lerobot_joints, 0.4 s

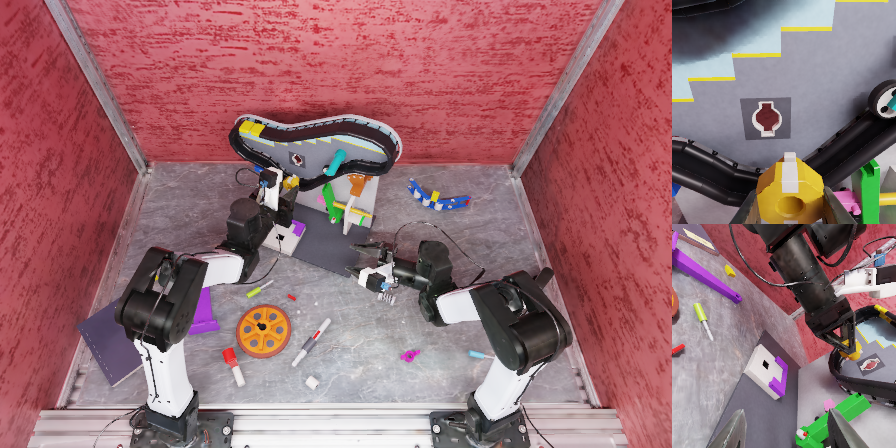R joints 21 102 33 62 -48 -56, 333 -46 155, 36 93 -10, 61 -15 78, 51. L joints -18 111 56 51 7 -2, 506 110 190, 89 -44 -7, -44 -90 3, 37. Camera -132 21 962, 57 -3 -82, -1 -100 3
{"right_j1.pos": 21.2, "right_j2.pos": 101.5, "right_j3.pos": 32.8, "right_j4.pos": 61.7, "right_j5.pos": -48.1, "right_j6.pos": -55.6, "right_grip.pos": 56, "left_j1.pos": -18.4, "left_j2.pos": 110.6, "left_j3.pos": 55.5, "left_j4.pos": 51.0, "left_j5.pos": 6.7, "left_j6.pos": -1.9, "left_grip.pos": 41}

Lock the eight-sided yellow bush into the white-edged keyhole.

{"right_j1.pos": 21.2, "right_j2.pos": 101.5, "right_j3.pos": 32.8, "right_j4.pos": 61.7, "right_j5.pos": -48.1, "right_j6.pos": -55.6, "right_grip.pos": 56, "left_j1.pos": -18.1, "left_j2.pos": 114.8, "left_j3.pos": 60.6, "left_j4.pos": 53.6, "left_j5.pos": 4.0, "left_j6.pos": -0.5, "left_grip.pos": 0}
